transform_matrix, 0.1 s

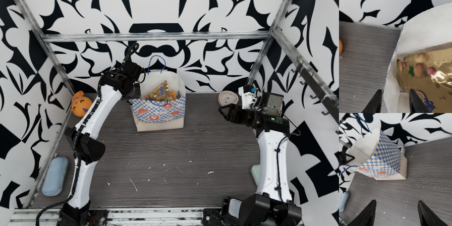R 340 -295 317, 71 49 -51, 22 -84 -50, 60. L 503 125 253, 59 11 -80, 16 -99 -2, 37. Camera -122 -58 889, 62 -1 -78, -1 -100 0
right matrix: 0.672 0.224 0.706 0.340 -0.239 -0.837 0.493 -0.295 0.701 -0.500 -0.509 0.317; gripper: 0.060
left matrix: 0.792 0.159 0.589 0.503 0.116 -0.987 0.109 0.125 0.599 -0.018 -0.801 0.253; gripper: 0.037

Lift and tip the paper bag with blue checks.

right matrix: 0.672 0.224 0.706 0.340 -0.237 -0.838 0.492 -0.295 0.702 -0.498 -0.510 0.317
left matrix: 0.809 0.141 0.570 0.509 0.107 -0.990 0.092 0.128 0.578 -0.014 -0.816 0.244; gripper: 0.036
